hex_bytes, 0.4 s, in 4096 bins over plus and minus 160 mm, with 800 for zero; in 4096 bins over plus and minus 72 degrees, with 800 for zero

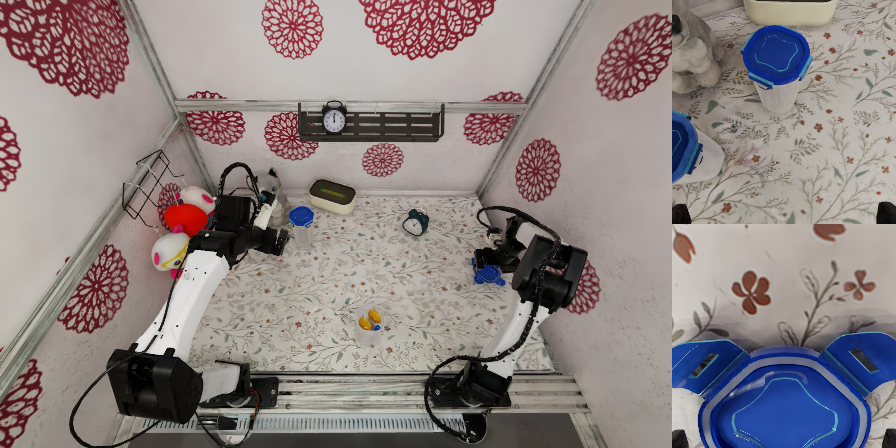R 543 851 505, 1 100 8, 99 0 -10, 92. L -179 619 481, 26 71 66, 93 0 -37, 93. Camera 879, 0 77 64, 100 0 0

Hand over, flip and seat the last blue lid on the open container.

81180F8498078107F3002800800800800800800000
